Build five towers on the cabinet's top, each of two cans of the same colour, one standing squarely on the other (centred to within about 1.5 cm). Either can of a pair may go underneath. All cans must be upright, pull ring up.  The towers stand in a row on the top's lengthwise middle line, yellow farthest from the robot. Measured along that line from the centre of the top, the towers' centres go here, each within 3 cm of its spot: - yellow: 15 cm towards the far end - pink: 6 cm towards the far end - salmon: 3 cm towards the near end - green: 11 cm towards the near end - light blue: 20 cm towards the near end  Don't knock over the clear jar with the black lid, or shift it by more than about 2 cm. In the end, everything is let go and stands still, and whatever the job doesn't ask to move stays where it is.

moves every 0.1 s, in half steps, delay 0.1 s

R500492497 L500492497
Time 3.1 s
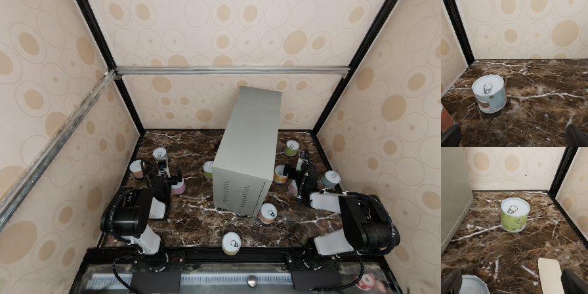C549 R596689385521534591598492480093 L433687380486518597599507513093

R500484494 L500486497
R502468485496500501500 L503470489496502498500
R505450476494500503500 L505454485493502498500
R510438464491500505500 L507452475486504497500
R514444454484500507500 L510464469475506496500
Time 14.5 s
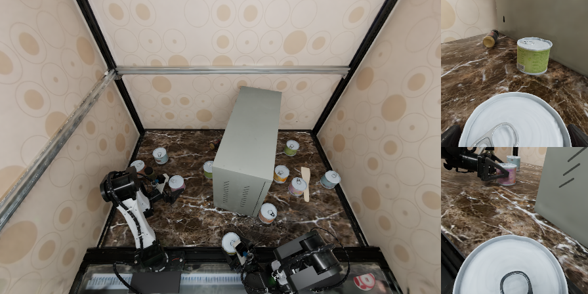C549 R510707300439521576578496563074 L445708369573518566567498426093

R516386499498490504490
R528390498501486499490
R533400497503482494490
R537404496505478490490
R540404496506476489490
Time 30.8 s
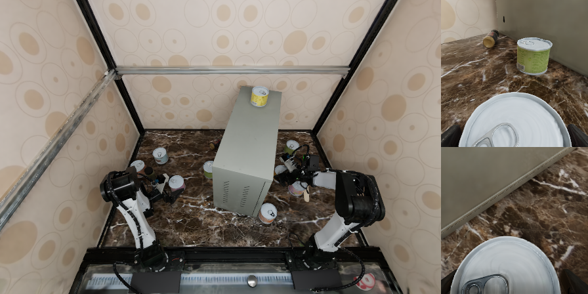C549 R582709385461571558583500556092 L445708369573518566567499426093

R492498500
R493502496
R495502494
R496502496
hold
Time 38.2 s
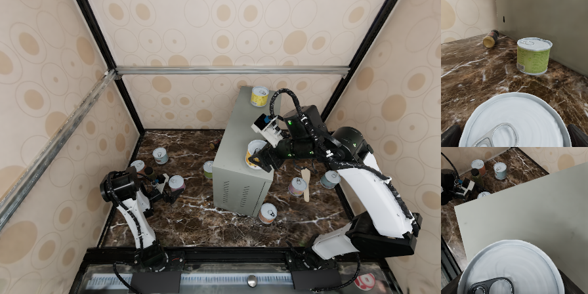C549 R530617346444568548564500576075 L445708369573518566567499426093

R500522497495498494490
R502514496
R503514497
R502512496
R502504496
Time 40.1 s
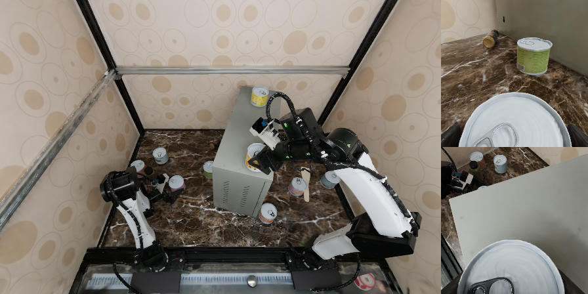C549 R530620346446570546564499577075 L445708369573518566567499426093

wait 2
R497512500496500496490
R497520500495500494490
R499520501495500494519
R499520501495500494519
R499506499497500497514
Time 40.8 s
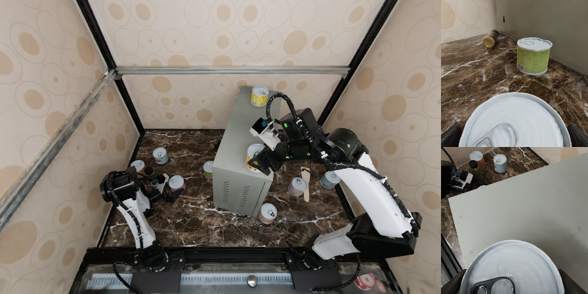C549 R530621346446570546564499577085 L445708369573518566567499426093

R500502497497500497500
R502502496500500500500
R503502497503500506500
R500504497512500516500
R499508499519500526500
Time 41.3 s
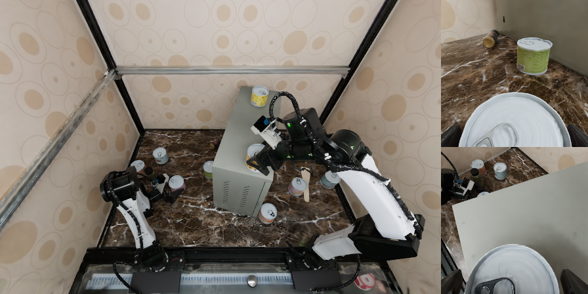C549 R530619346443566549564499577092 L445708369573518566567499426093

R494504503527500535500
R488490511531500542500
R481482518535500547500
R478480520535500547500
R477482519534500548500
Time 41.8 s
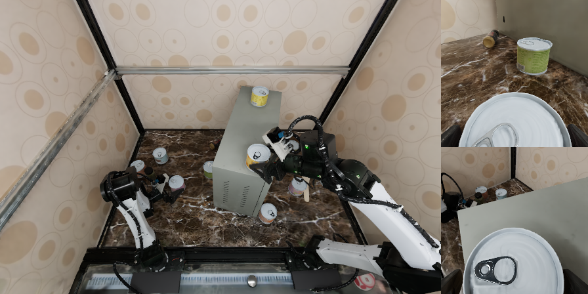C549 R531621344431543558564499577092 L445708369573518566567499426093

R481480518534500548500
R484480515531500545500
R485478514528500542500
R487476512523500533500
R491480511516500526500
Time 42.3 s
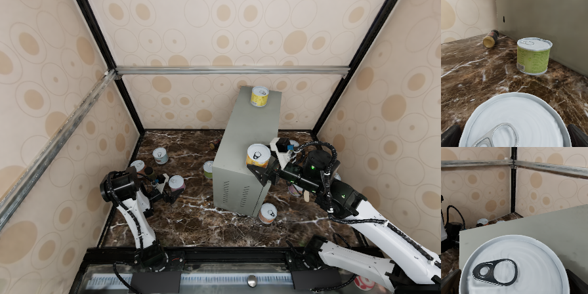C549 R529622346423511563564500577092 L445708369573518566567499426093

R493486510508502517500
R494496508503502509500
R494506508
R493516507493500498500
R493522507492500497500
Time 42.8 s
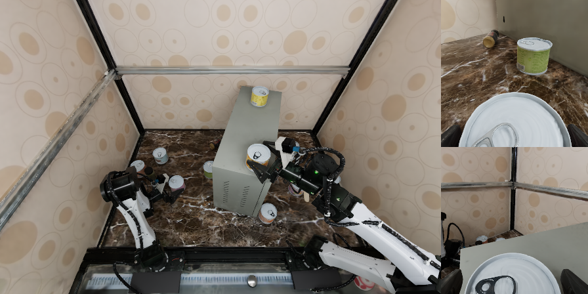C549 R529617346423498564564499577092 L445708369573518566567499426093

R493522507492500497500
R493522507492500497500
R494520505493500496500
R496516504
R499510501
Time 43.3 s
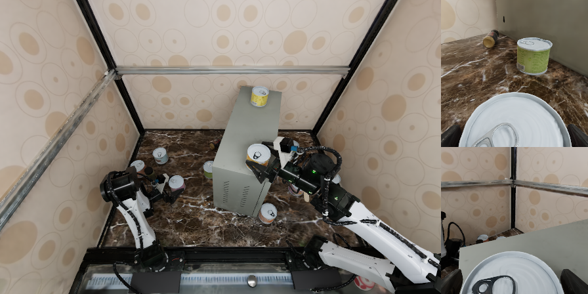C549 R528618347423499564564501577092 L445708369573518566567499426093

R500508500
R501506501
R501506501
hold
hold
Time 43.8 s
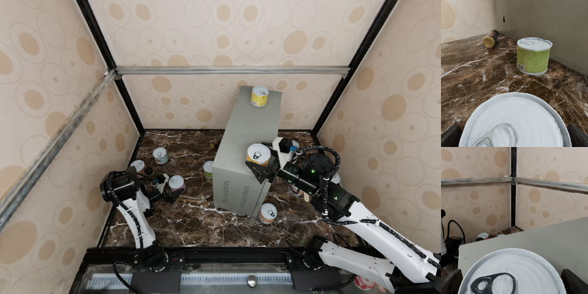C549 R528620347423501564564501577092 L445708369573518566567499426093

hold
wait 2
R500498500500500500469
R500498500500500500469
R500496500501500501483
R500496500501500501487
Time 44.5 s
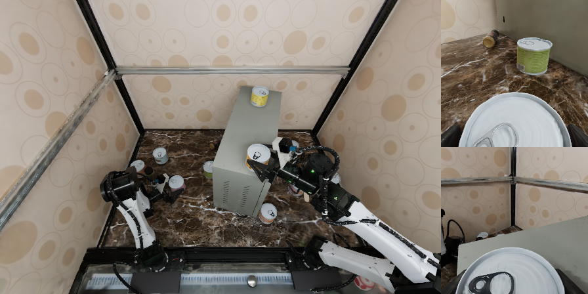C549 R528620347423501564564501577075 L445708369573518566567499426093

R501486499503500503487
R503474497504500504487
R508430500514502512490
R517386503522504521490
R525348545529516525490
R538312582537526531490
R547306615540534531490
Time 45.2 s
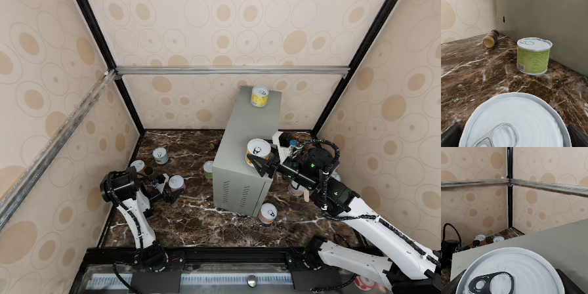C549 R528614353426500567567501574075 L445708369573518566567499426093

R548314625543536531490
R548336628539534527490
R549352629533534524490
R552368632528534518490
R552378632523534516490
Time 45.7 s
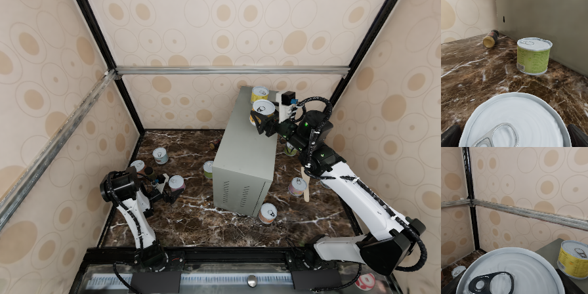C549 R534598384444491582582500557075 L445708369573518566567499426093

R552402635517534512490
R549428638510532507490
R546456640504532504490
R543476643500530503490
R531488621500524503490
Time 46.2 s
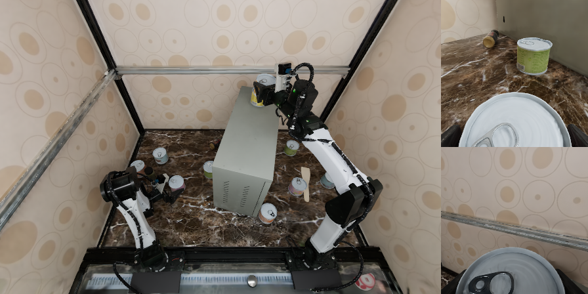C549 R541594418462493592592500538075 L445708369573518566567499426093

R519488597503518503490
R512476554506510503490
R508456523511506506490
R511434498517504506490
R515428486518504508490
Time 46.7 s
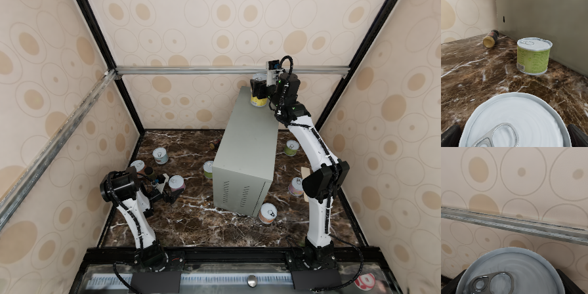C549 R542605437470503595595500530075 L445708369573518566567499426093

R515428486520502506490
R513428488521502508490
R512428486521502508490
R512428486521502508490
R513432488520502506490
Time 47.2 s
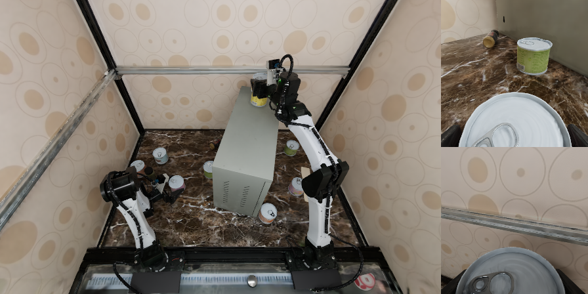C549 R542603437470503595595500530075 L445708369573518566567499426093

R510444490517502506490
R507460493513502505490
R502480496508500503490
R500492497
hold
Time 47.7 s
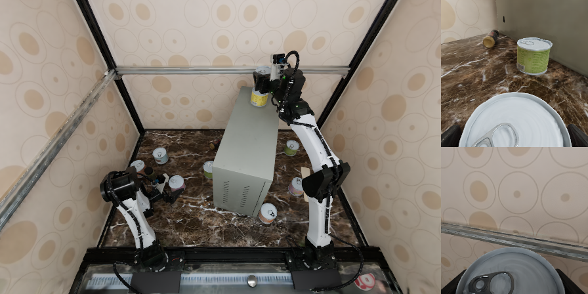C549 R543596436471494595596501529075 L445708369573518566567499426093

R499504499
R499506499
R499506499
R499504499
hold
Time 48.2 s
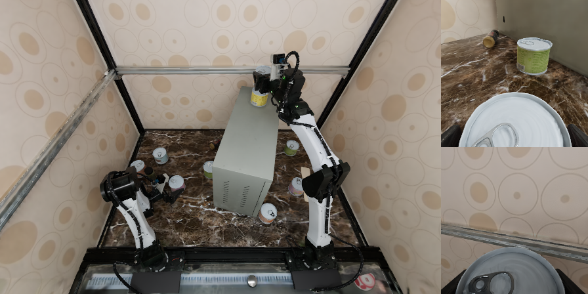C549 R543596437471493595596501529075 L445708369573518566567499426093

R499498496
R499498496
hold
R500498497
R502496496
R502496496
R500496494
R500496494
R500494494
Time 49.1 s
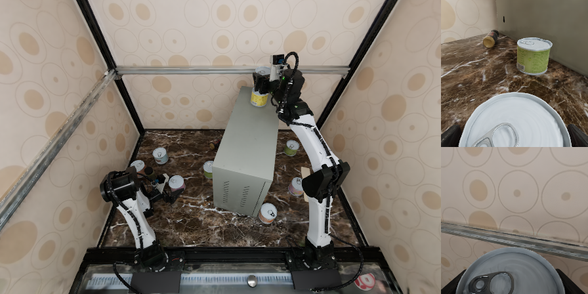C549 R543597437471494596596501529075 L445708369573518566567499426093

R500490494
R502486493
R502486493
R500488494
R502492496
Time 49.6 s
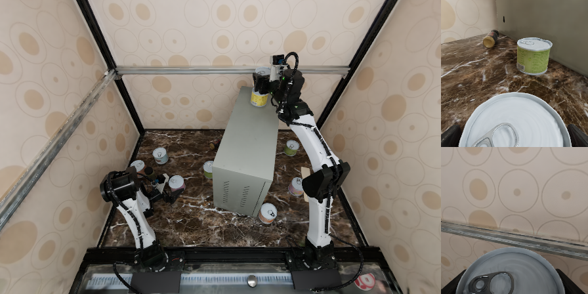C549 R543597437471494596596501529075 L445708369573518566567499426093

R501496499
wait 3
R501504501497500500490
R503508500
R504514502494500500490
R506520503493502498490
R504528504492502497490
R501536507490500495490
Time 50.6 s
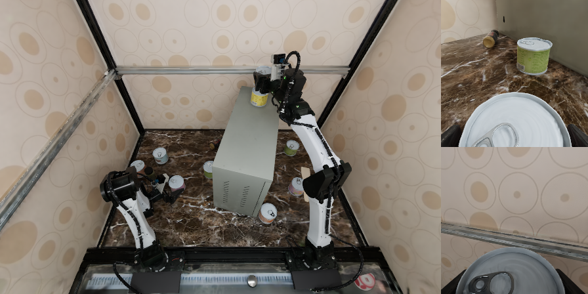C549 R544596436471494595596501530075 L445708369573518566567499426093

R501542510489500497490
R500544511489500497490
R498542510489500497490
R497538508490500495490
R498532507492500497490
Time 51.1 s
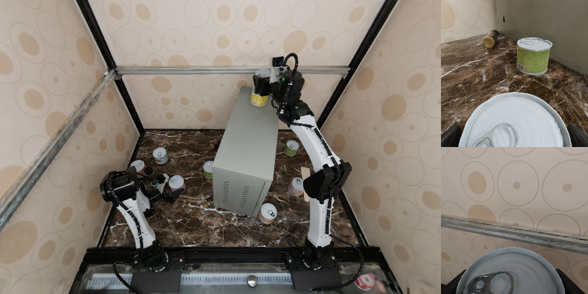C549 R544600437471498596596501530075 L445708369573518566567499426093

R498532507492500497490
R498532507492500497490
R498532507492500497490
R498528507494500497490
R498526507494500497490
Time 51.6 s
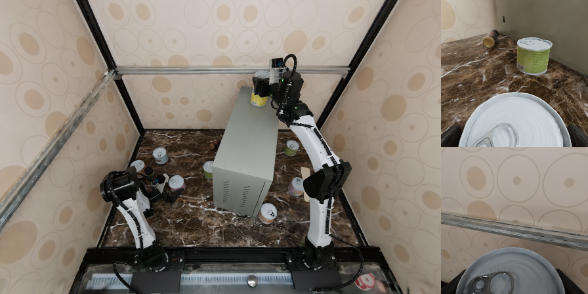C549 R543602437470500596596501530075 L445708369573518566567499426093

R500522506
R500516503
R500516503
R500514503
R500506503
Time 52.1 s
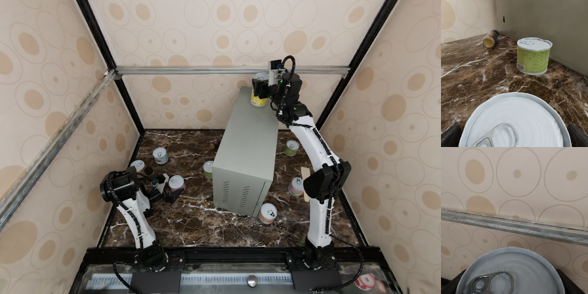C549 R543604437470502596596501530075 L445708369573518566567499426093

hold
hold
R500508503499500499490 L500500500500500500469
R498518504496500498490 L500498500500500500469
R500518506496500498519 L500498500500500500484
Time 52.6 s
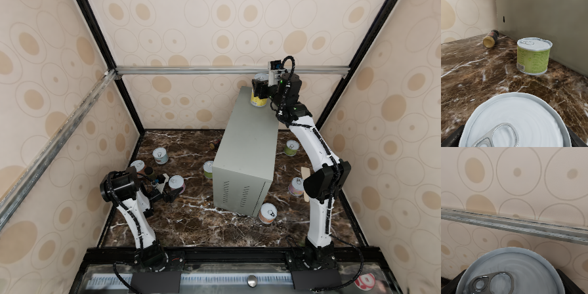C549 R543605437470502595596501530075 L445708369573518566567499426076

R498518504496500498519 L500498500500500500488
R500510503497500500514 L499492499500500500488
R498516504 L497488497500500500488
R497520508493500498500 L497468494
R497518508494500497500 L499448490
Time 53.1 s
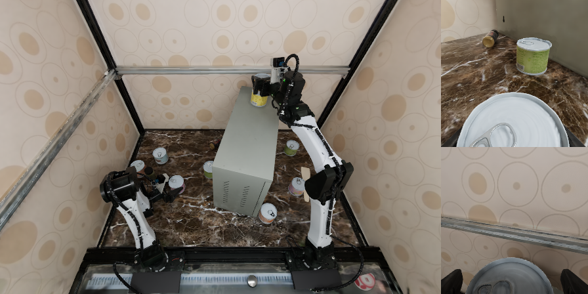C549 R544599436470497595596501530092 L446708368573519566567497426074

R502490496500500500500 L503418492507502502490
R505464485507502502500 L509398495507502502490
R516440450515500505500 L527384502
R525424422521500508500 L545378510500500497490
R537458411515500505500 L561374525496500493490
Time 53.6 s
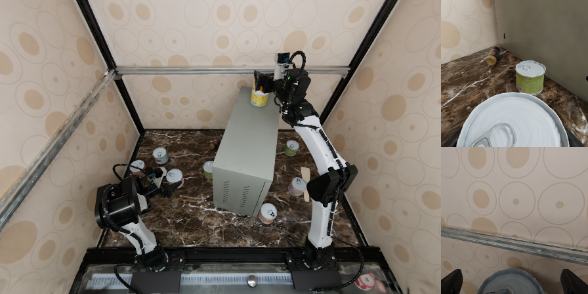C549 R546590430471489595595501530092 L447689368572517567567503426074

R544492421510498502500 L565370541495496491490
R553554445497494494500 L557360556497492491490
R558602468486490491500 L553352563499488493490
R562638478478486488500 L546348567499486493490
R562648475475484485500 L541344571500486494490
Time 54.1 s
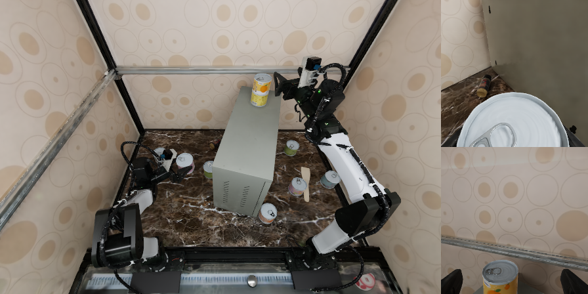C549 R560584409470477593595499530092 L463665374575515564565500424074

R561648468476482486500 L537340569503484494490
R558642462478480488500 L536336568506484495490
R552646459478482488500 L539334565506482495490
R551652461478482488500 L543336567506482495490
R545660461475484488500 L551344567506480495490
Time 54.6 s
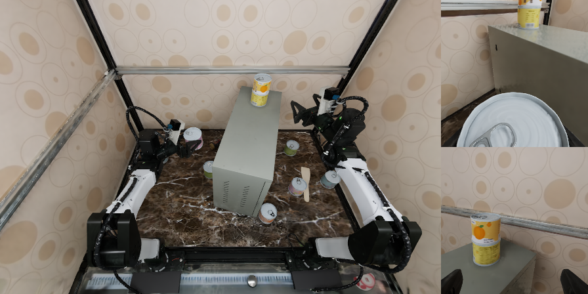C549 R578604397465486592594495535092 L473636386573513567568499427074

R544664462475486488500 L557352564506478495490
R538668462476486489500 L576364561507478496490
R535670459476488489500 L590370558509478495490
R534674457475490491500 L607388553512480495490
R533672456476492492500 L617406550513480493490
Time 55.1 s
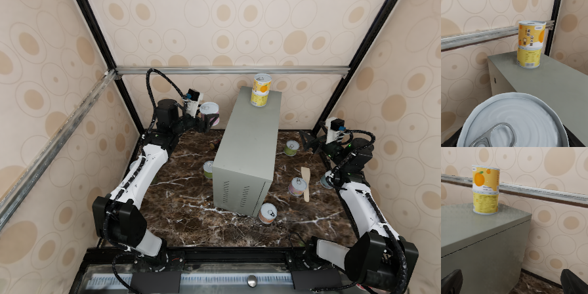C549 R590628384461494592592490538092 L492613397570514571571498430074

R530672453476492492500 L623426547514478492490
R529672452476494495500 L627436546516478491490
R526672449475496496500 L626448547516476491490
R525670444475498496500 L623452547517476489490
R523670440475498499500 L596458550516476491490
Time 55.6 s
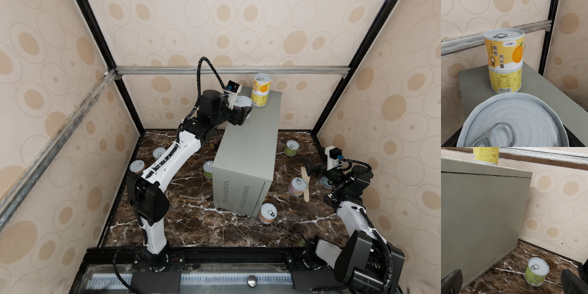C549 R598655372463503593592486537092 L524613405567517572574499432074

R523668437475500499500 L570464552513478491490
R518660440474500502500 L528456545513480491490
R512654442472500505500 L504444534515484489490
R499634452468498513500 L485430519517486486490
R489620459467498520500 L484418509520490484490
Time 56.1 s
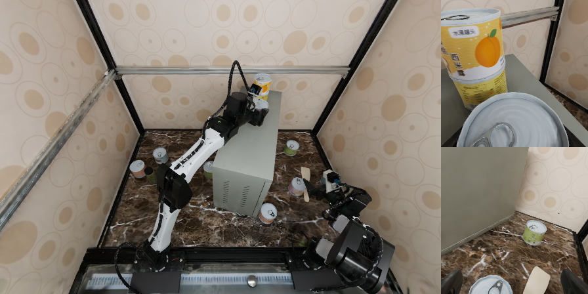C549 R605679360469512594593483533092 L540620412562523575577501436074

R483592472469496523500 L486420505520492484490
R482574478472496523500 L487420504520492484490
R484560485477494522500 L488420505520492484490
R484558485477496522500 L487418507520492484490
R484558485475496523500 L488424505520494484490
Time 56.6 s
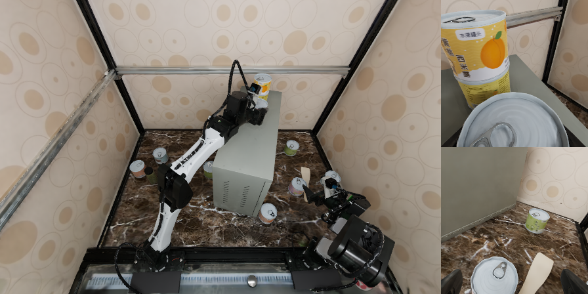C549 R605684358469515594593484533092 L539619412560522577579501438074

R484556485475496523500 L494440503516496485490
R485554487477496522500 L497460503512498489490
R486544488481498518500 L497470500509500492490
R490528493487500512500 L499476499507500493490
R493512496493500507500 L499482499504500496490
